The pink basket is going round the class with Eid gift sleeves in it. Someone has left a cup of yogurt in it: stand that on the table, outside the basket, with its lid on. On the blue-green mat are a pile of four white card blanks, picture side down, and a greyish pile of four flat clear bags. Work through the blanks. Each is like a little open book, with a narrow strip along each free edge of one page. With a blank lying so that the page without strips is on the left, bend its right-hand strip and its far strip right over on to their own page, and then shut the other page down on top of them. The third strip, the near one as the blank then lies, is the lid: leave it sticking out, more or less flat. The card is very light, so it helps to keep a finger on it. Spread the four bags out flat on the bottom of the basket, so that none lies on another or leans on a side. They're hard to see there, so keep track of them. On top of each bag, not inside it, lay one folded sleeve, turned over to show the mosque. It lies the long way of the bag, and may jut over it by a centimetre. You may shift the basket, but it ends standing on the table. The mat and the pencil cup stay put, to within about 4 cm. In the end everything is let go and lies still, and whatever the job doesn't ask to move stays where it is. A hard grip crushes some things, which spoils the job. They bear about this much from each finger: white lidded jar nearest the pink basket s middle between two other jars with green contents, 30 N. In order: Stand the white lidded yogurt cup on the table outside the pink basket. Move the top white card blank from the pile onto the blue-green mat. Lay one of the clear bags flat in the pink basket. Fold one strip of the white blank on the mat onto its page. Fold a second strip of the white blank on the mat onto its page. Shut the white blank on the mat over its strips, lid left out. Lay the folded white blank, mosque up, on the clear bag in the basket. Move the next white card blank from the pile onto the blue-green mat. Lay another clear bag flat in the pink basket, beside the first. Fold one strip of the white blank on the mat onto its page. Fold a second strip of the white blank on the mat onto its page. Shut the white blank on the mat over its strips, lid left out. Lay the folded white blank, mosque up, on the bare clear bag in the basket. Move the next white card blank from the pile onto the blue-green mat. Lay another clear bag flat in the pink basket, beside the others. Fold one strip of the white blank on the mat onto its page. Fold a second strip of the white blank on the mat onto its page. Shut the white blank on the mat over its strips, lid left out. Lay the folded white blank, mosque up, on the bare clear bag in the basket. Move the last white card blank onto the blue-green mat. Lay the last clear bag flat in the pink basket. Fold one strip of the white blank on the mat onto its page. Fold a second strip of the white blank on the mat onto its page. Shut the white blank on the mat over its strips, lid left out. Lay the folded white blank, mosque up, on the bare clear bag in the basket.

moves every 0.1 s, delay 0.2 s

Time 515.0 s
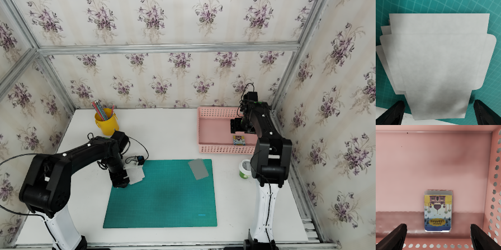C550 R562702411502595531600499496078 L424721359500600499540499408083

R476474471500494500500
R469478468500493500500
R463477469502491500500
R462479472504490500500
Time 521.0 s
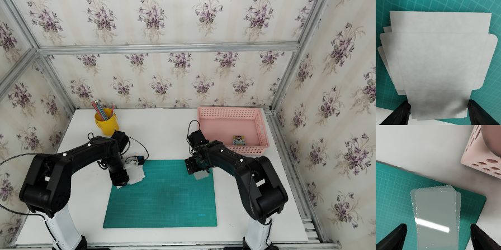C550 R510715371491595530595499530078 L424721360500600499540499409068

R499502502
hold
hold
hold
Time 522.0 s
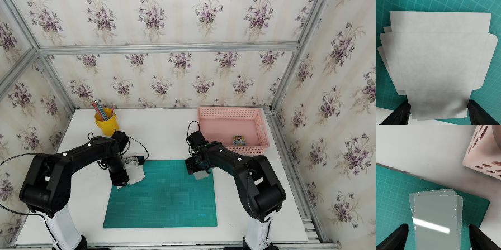C550 R510717371491595530595499530074 L424721360500600499540499409068

R500500500500500500494
R500500500500500500494
R500500500500500500494
R500500500500500500494
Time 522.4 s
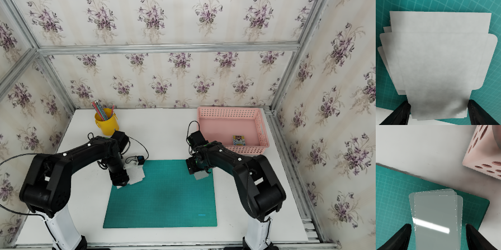C550 R510717371491595530595499530065 L424721360500600499540499409068

R500500500500500500494
R500500500500500500494
R500500500500500500495
R500500500500500500495
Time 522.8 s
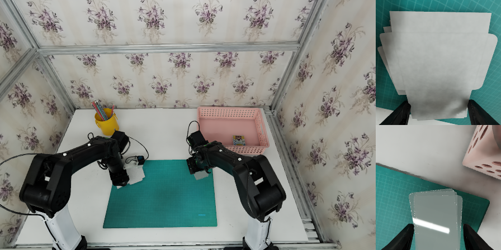C550 R510717371491595530595499530060 L424721360500600499540499409068

R500500500500500500507 L500498500
L500496500
R500485501 L500494500
R501470501 L500492500
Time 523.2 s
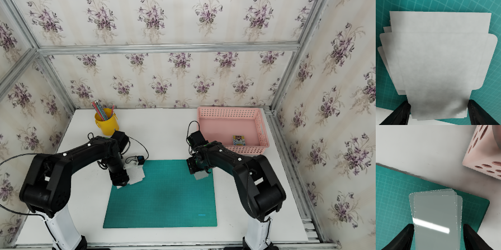C550 R510717371491595530595499530060 L424721360500600499540499409068

R501458502 L500491500
R500446504 L500491500
R502440502 L500490499
R504439500 L500490500
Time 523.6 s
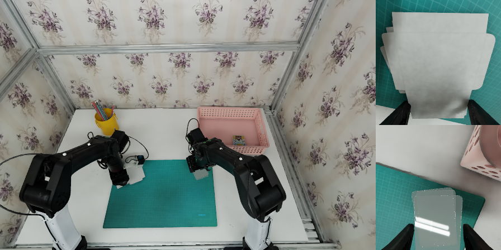C550 R509713372492596529595499530060 L424720360500600498540499409068

R511444505501503501500 L500491500
R517448511500505500500 L500491500
R517462508500504500500 L500492500
R523477515499506499500 L500492500
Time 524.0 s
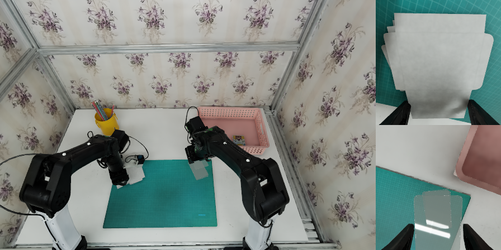C550 R509698375491595531596500529060 L424719359499600497540498409068

R527494519497507499500 L500492501
R529497527498508499500 L500493501
R530497533499508499500 L500493501
R528495534500508500500 L500495501
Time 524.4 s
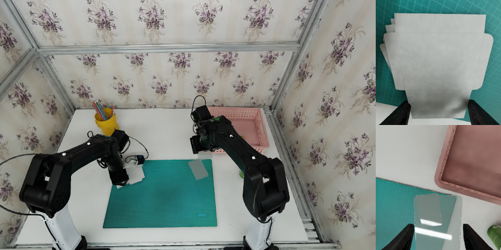C550 R515691381493595531598500522060 L424719359499600497540498409068

R526493533500507500500 L500497501
R528494534500508500500
R528495532500508500500
R527495530500507500500
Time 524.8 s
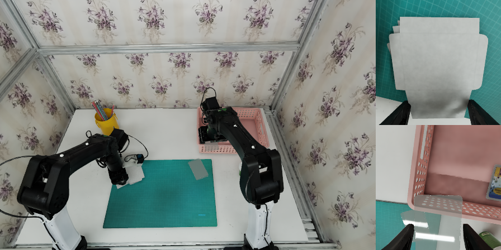C550 R523692392497595532599500511060 L424717359500600498540499409068

R521496519499505500500
R518495516499504499500
R515495513499504499500
R515495514500504500500
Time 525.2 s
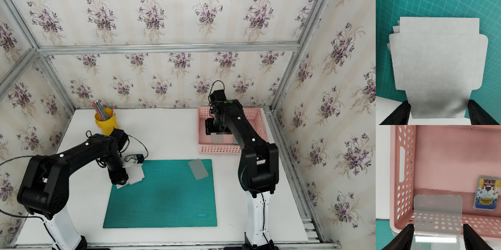C550 R530692402499595532600500503060 L424717359500600498540499409068

R515496512499504500500
R515496510499504500500
R513496509499503500500
R511496506
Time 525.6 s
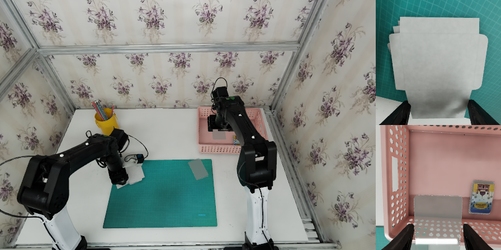C550 R533692406500595532600500500060 L424717359500600499540499409068

R510496506499503500500
R511496507
R510496506
R509497503
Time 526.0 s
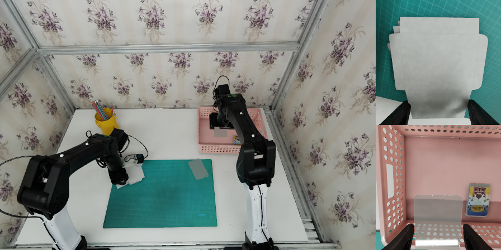C550 R535692409501595531600500498060 L424717359500600499540499409068

R507496501
R506496500
R506495501
R506496501
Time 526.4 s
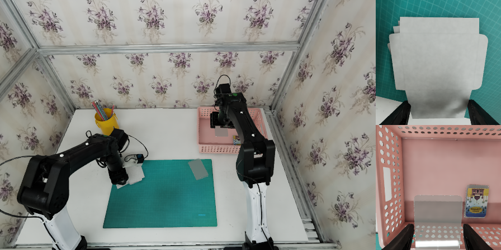C550 R536692410501595531600500497060 L424717359500600499540499409068

R505496501
R503498501
hold
hold
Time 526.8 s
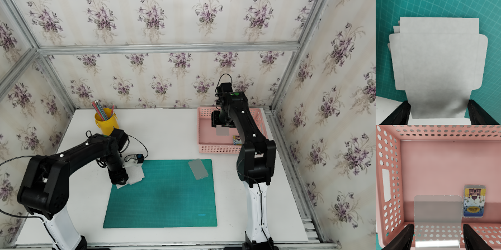C550 R537691410501595531600500496060 L424717359500600499540499409068

hold
hold
hold
R499511500 L500493500
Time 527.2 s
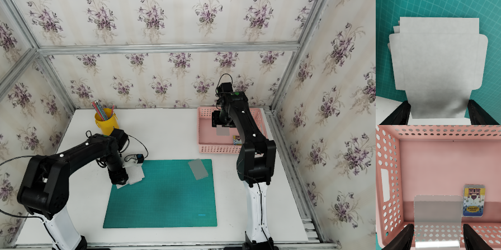C550 R537691410502595531600500496060 L424717359500600499540499409068

R500522500 L500485500
R500532499 L501478499
R500531500 L501474496
R499522505505500501500 L509478490499506501500
R499515508507500501500 L518481485499512501500
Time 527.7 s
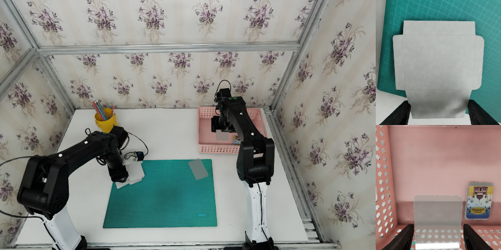C550 R538701408502597526600499496060 L424714361500600500540500409068

R499512508508500501500 L528487480499519501500
R499511507507500501500 L535490478499524501500
R500508506506500501500 L537492479500526500500
R500503507506500501500 L536492480500526500500
